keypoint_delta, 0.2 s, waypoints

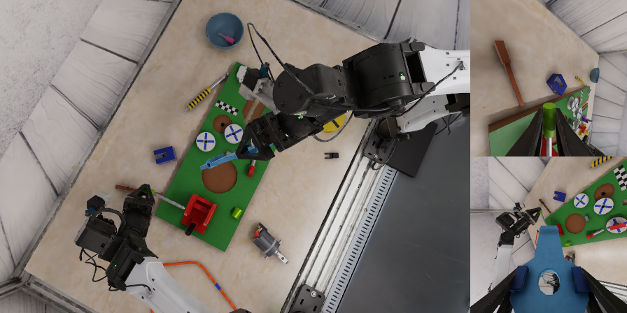R 40 525 90, -60 74 -29, 63 67 40, 82. L -235 750 7, -1 69 72, 30 -69 66, 16. Camera 845, 0 99 13, 100 0 0

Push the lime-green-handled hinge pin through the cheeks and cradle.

R500500500526528517474473483 L497504504495502496503481518
